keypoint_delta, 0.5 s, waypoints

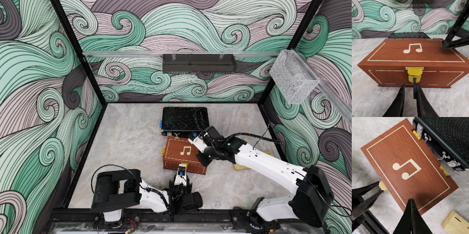R 108 729 383, -35 87 34, 70 1 72, 0. L 26 790 328, 12 28 95, 99 1 -13, 22. Camera 871, 0 76 65, 100 0 0

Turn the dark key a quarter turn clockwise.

R500501500500499501500499501 L504500501493505497521507495
